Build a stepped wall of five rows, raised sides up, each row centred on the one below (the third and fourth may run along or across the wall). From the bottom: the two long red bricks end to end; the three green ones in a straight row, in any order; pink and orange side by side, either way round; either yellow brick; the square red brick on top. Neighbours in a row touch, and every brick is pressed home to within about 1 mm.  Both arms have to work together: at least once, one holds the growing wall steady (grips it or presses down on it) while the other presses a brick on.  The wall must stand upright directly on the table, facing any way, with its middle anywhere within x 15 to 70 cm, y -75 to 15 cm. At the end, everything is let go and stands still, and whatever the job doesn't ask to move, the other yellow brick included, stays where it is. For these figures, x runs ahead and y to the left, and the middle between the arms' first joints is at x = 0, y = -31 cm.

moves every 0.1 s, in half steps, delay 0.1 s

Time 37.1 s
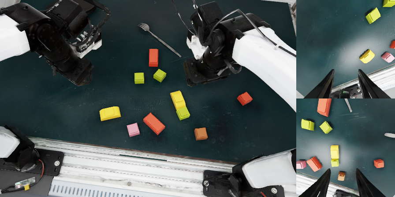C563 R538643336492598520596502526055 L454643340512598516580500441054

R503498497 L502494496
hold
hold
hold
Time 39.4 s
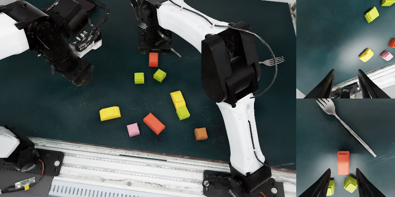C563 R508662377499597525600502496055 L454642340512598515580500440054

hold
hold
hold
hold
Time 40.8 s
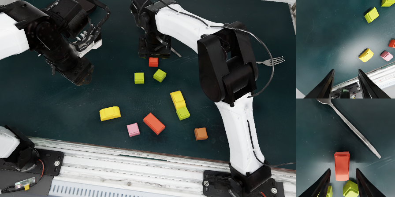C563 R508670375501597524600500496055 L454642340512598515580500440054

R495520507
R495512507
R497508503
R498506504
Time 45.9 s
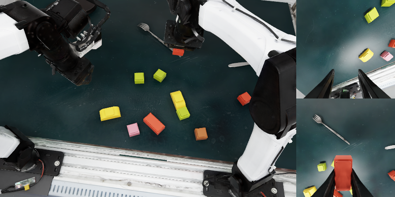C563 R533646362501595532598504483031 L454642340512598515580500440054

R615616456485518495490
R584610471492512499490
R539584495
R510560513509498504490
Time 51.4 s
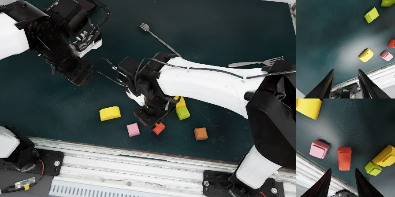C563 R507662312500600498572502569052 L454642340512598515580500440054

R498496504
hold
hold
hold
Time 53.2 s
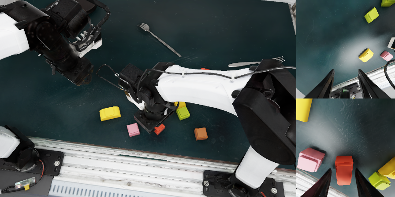C563 R507671312499600499572501569052 L454642340512598515580500440054

R503506499498500499460
R500500500500500500460
R500500500500500500466
R500500500500500500470
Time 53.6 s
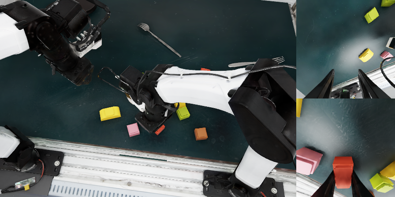C563 R507672312499600499572501569031 L454642340512598515580500440054

R500500500500500500470
R500500500500500500470
R500486500
R500474500
R500460500
R497444501
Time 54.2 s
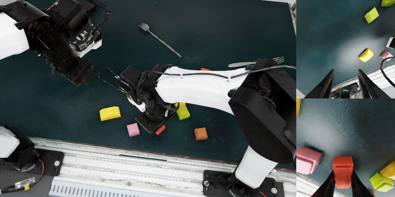C563 R508671312501600498572501569031 L454642340512598515580500440054

R494448504
R497458503
R497468501
R497474501
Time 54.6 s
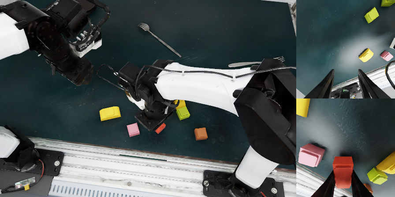C563 R508668312501600498572501569031 L454642340512598515580500440054

R494474504
R494474504504500506490
R493476506504500506490
R494484504
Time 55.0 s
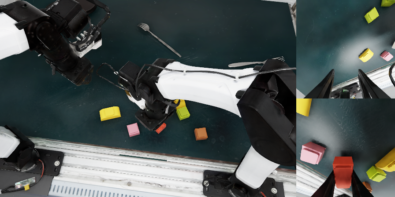C563 R508666312500600499572501569031 L454642340512598515580500440054

R497494503
hold
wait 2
R503474503501504503490
R508446508504508506490
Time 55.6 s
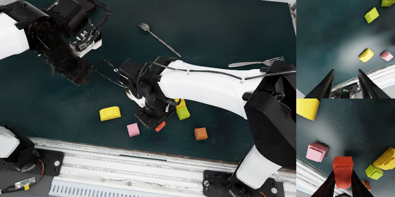C563 R507664312499600499572501569031 L454642340512598515580500440054

R544448530503538503490
R579464549500566500490
R617492566495596496490
R635510571492610494490
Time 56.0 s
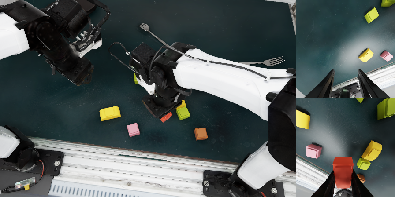C563 R517657321497600502588502548031 L454642340512598515580500440054

R638522569493616497490
R635532565494616498490
R604540547494594498490
R571546537496572498490
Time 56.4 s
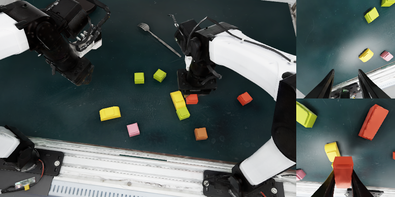C563 R540658334498600502599502490031 L454642340512598515580500440054

R532554521496542498490
R512556512496522498490
R505552509496512498490
R505548509496506498490
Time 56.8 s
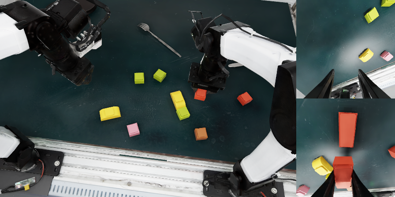C563 R544663338499600502597502475031 L454642340512598515580500440054

R506544507496506498490
R507542503
R508538501
R509536500
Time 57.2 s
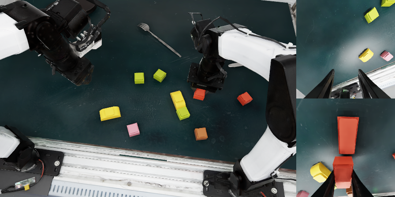C563 R544666340499600502596502473031 L454642340512598515580500440054

R508534497
R509532495
R506530492
R506528492
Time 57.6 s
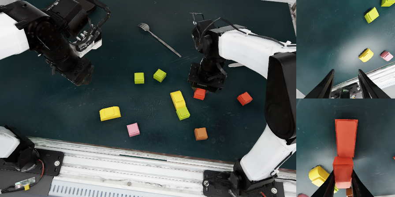C563 R545667341499600503596502472031 L454642340512598515580500440054

R505526489
R505526489494500498490
R505526489494500498490
R505524489494500498490
R505524489494500498490
R506524487494500499490
R506524487492500499490
R506524487492500499490
R506524487492500499490
R504524486494500499490
R504524486494500499490
R502500490492500499490
R498478495492500499490
R499480497
R499482497
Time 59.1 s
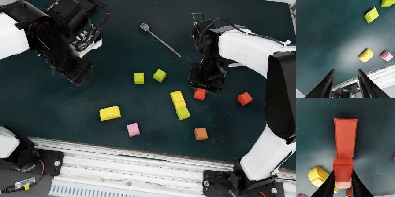C563 R545666341499600501596501472031 L454642340512598515580500440054

R499490497
R499492497
R494486489500500500490
R488478477
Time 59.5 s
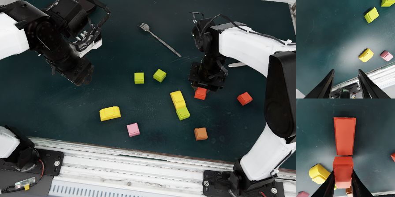C563 R545666340499600500596500472031 L454642340512598515580500440054

R489480476
R491484476
R496498485
R499514493
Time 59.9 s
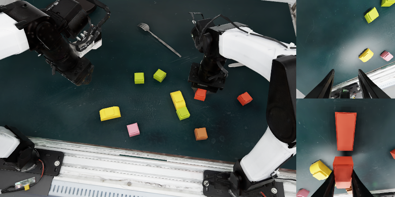C563 R545665338499600500596501472031 L454642340512598515580500440054

R500520500
R499524506
R500524509
R503526508
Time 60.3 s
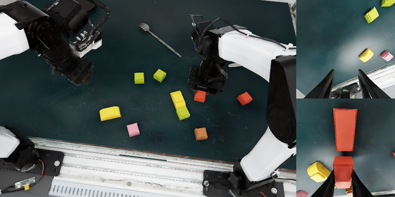C563 R544667338499600500596501472031 L454642340512598515580500440054

R504522506
R507520505
R505516504
R506514502
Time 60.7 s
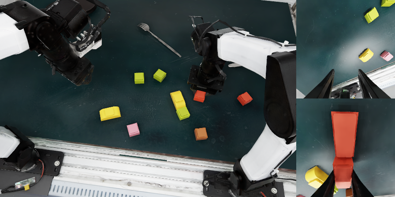C563 R545669340499600501596501472031 L454642340512598515580500440054

R503512499
R503510499
R502510496
R502508496
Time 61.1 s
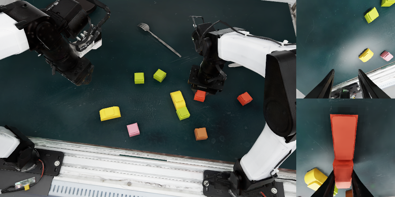C563 R545670340499600501596501472031 L454642340512598515580500440054

R502508496
R502508496
R502508496
R501504498
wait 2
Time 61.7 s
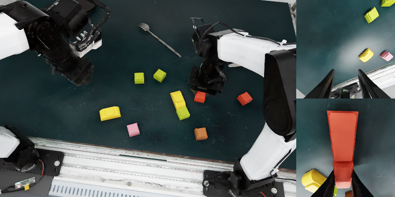C563 R546671340499600501596501472031 L454642340512598515580500440054

hold
R503500499
R505500498498500499490
R505500498
R503500497
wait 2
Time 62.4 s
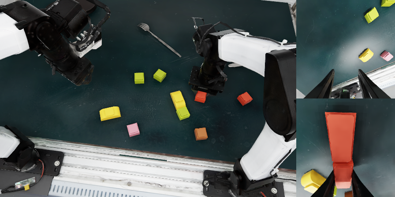C563 R546671340499600500596501472031 L454642340512598515580500440054

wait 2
R500502500
R499506502
R500506504
R499506506
R498502510
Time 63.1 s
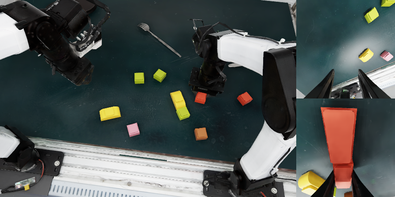C563 R546672339500600498596500472031 L454642340512598515580499440054

R497502512
R497502512504500502490
R496502514
R496502514
R496502514
R496502514
R496502514
R496502514
R497502512
R498502510
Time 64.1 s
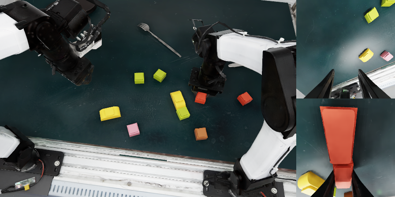C563 R546672339500600498596499472031 L454642340512598515580499440054

R498502510
R498502510
R498502510
R498502510
R498502510
R498502510
R498502510
R498502510
R499490502
R498478495
R498478495
R498480495
R498480495
R498480495
R498486499
R499492502
R500492500
R501492494
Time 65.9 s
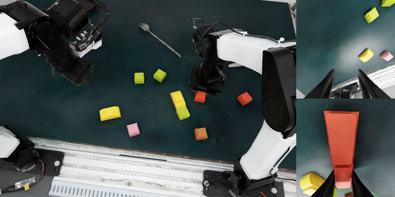C563 R546672341499600500596501472031 L454642340512598515580499440054

R502492490
R502492490
R503492488
R503492488
R503492488
R503492488
R502492490
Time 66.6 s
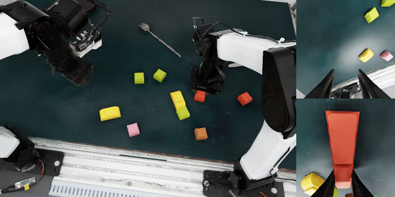C563 R546671341499600501596501472031 L454642340512598515580499440054

R501496492
R501500494
hold
hold
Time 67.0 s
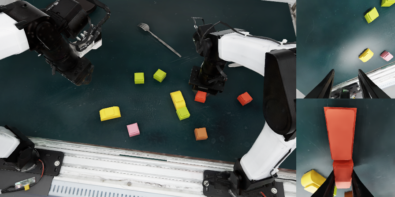C563 R546671339499600500596501472031 L454642340512598515580499440054

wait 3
R500500504
R503500508504500500490
R501500507
R501500507
R500498509
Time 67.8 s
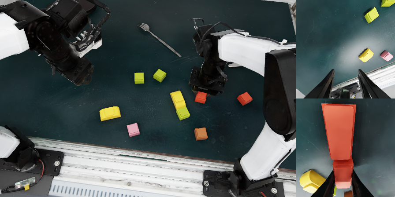C563 R546671339499600500596501472031 L454642340512598515580499440054

R500498509
R500498509
R500498509
R500502509
R501506507
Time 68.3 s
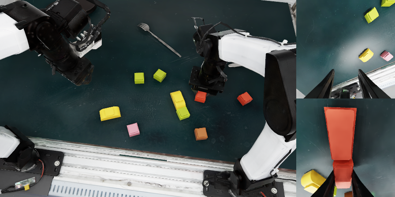C563 R546671340499600501596501472031 L454642340512598515580499440054

R501508507
R501508507
R502510505
R502510505
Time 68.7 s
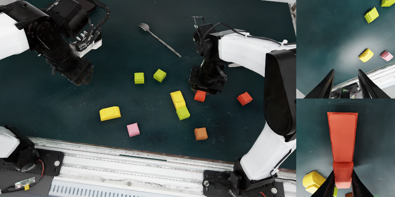C563 R546671341498600503596502472031 L454642340512598515580499440054

R502510505498500499490
R502510505
R502510505
R502510505
R502510505
R503510503
R501510503
R500508504
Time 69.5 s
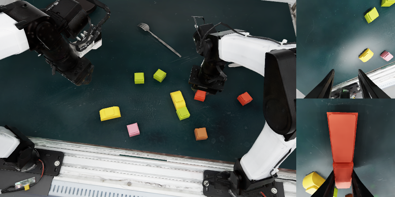C563 R546672341499600502596502472031 L454642340512598515580499440054

R498502504
R498500504
R498500504
R498500504
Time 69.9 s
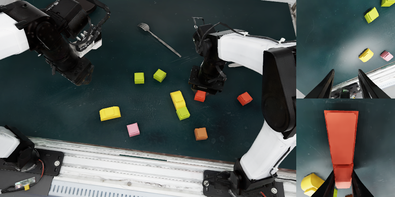C563 R546672341499600501596501472031 L454642340512598515580499440054

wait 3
R500496500500500500522
R500492500500500500522
R500476500500500500520
R501462498
R501444492
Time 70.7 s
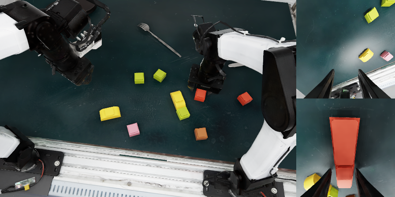C563 R546670343498600503596502472052 L454642340512598515580499440054

R504432486
R479432489496496498500
R455434494496492498500
R406454505496484498500
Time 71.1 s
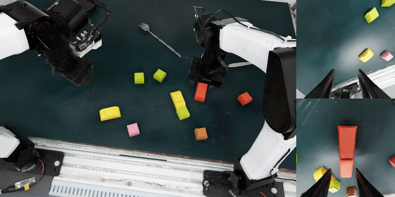C563 R543662346498600504597503474052 L454642340512598515580499440054

R367476510494478498500
R347498512489476495500
R347508512487478494500
R356506516489480495500
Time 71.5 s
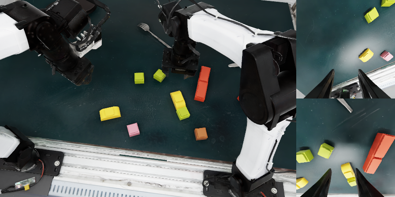C563 R517660352497600504600503492052 L454642340512598515580499440054

R360504516491482496500
R393508506492486494500
R426514494490490493500
R474512480488498493500
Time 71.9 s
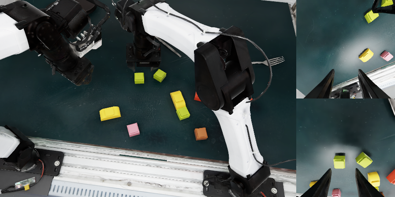C563 R494662357496600505600504505052 L454642340512598515580499440054

R501504478488502493500
R514500482490506493500
R511496485493506495500
R510500487493506495500
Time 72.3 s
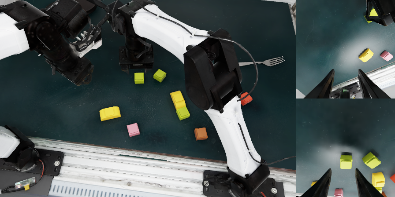C563 R493662356497600503600502506052 L454642340512598515580499440054

R510502487493506495500
R509502489495504496500
R505500493
R502500496
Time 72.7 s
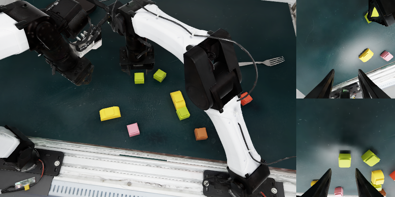C563 R494662355499600500600501504052 L454642340512598515580499440054

hold
hold
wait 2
R502524501
R504550500
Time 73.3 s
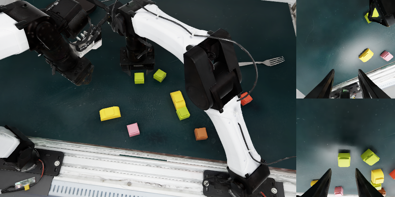C563 R494662354500600500600500504052 L454642340512598515580499440054

R504562500
R502560501
R494536508
R493522510
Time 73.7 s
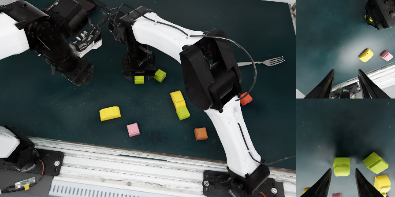C563 R495670353501600499600499504052 L454642340512598515580499440054

R497512507
R498510504
R502510501
R502510501
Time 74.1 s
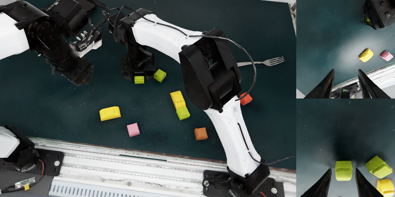C563 R494671354499600500600501504052 L454642340512598515580499440054

R503510499
R502506501
R502504501500500500460
R502502501500500500460
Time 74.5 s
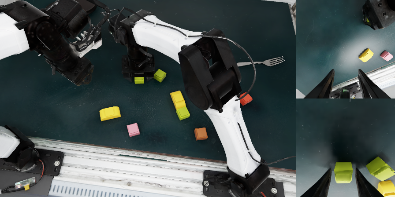C563 R494672354499600500600501504035 L454642340512598515580499440054

R502502501500500500466
R502500501500500500470
R502500501500500500470
R502500501498500499470
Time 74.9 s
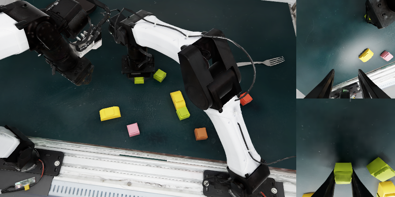C563 R494672354499600500600501504031 L454642340512598515580499440054

R502488501
R502474501
R502460501
R499446502
R498454499
R499466497
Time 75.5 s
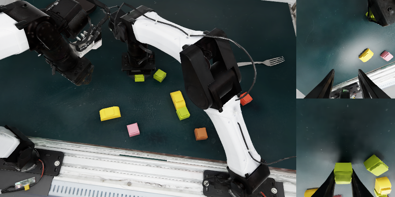C563 R495668355500600500600500503031 L454642340512598515580499440054

R500478496
R499480497
R496480500
R495480502
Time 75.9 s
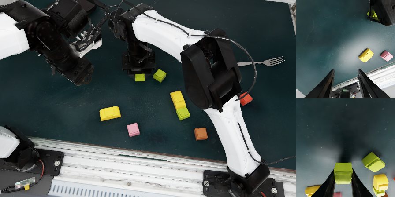C563 R495668354501600498600499503031 L454642340512598515580499440054

R495480502
R496484500
R498490499
R498492499
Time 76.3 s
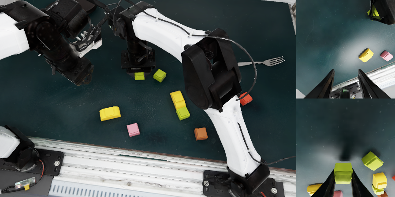C563 R495666354501600499600500503031 L454642340512598515580499440054

R498492499
R496492500
R497492501
R497492501
R497494501
R497494501
R499494502
R499494502
R497494501
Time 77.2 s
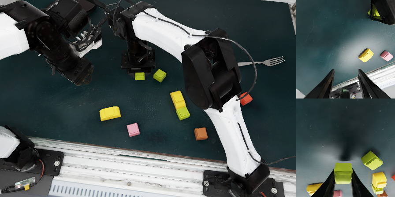C563 R495666354501600499600500503031 L454642340512598515580499440054

R497496501
hold
hold
hold
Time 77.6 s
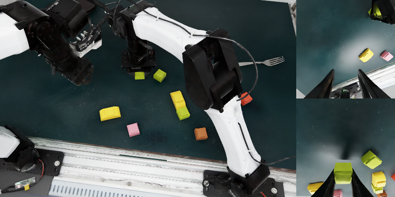C563 R495665354500600499600500503031 L454642340512598515580499440054

R503430503511502509490
R507358505523502518490
R551362498523510518490
R595398491515518511490
R644482484500526500490
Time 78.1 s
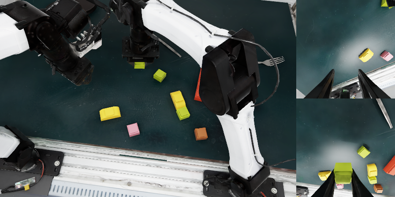C563 R500643354490599513599510501031 L454642340512598515580499440054

R663550486488530493490
R665584482482528490490
R659580486486526492490
R640574489491522496490
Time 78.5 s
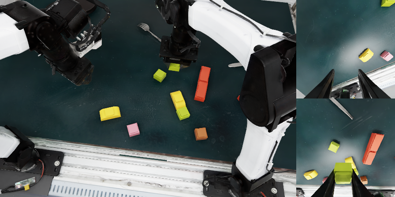C563 R529651350497600505598503481031 L454642340512598515580499440054

R624576491493520497490
R579568495494510498490
R542560499
R515544505
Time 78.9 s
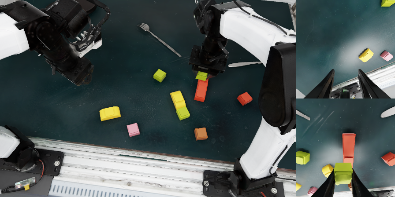C563 R546659349499600502595502470031 L454642340512598515580499440054

R507540503
R511536500
R512536497
R514534493494500499490
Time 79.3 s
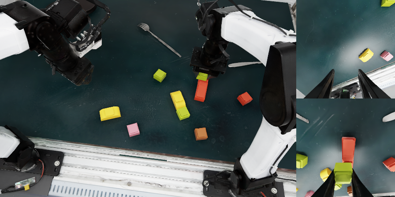C563 R546660351498600505596503473031 L454642340512598515580499440054

R512534492494502499490
R508532491492500499490
R506528492492500499490
R505528489492500499490
